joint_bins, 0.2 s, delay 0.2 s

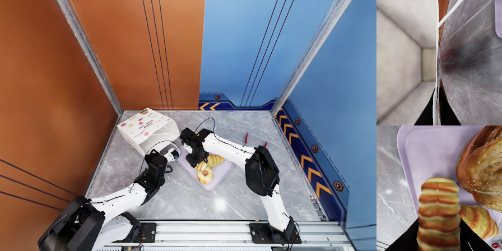R joints 48 127 107 -64 1 6, 309 23 60, 8 4 -100, 65 -76 2, 58. L joints -32 72 21 26 -47 64, 327 242 135, 91 28 -29, -24 -20 -95, 2. Camera -54 60 793, 64 1 -76, 1 -100 0

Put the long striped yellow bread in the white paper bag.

128 121 119 145 128 125 151 128 128 128 128 128 128 0
